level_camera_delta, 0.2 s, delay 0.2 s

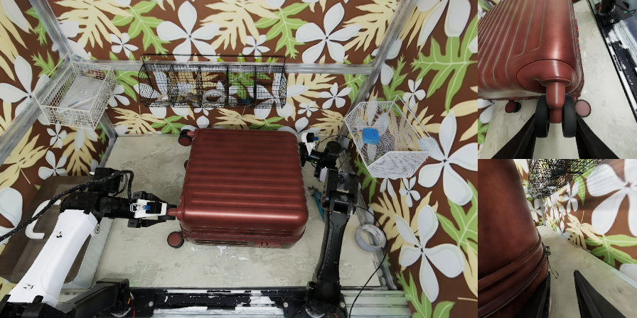R 227 803 693, -91 1 41, 41 6 91, 31. L -230 691 334, 72 65 22, -4 37 -93, 46. Camera 899, 1 79 62, 100 -1 0

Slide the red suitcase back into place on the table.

R485478451506493499501 L499501445501497500489
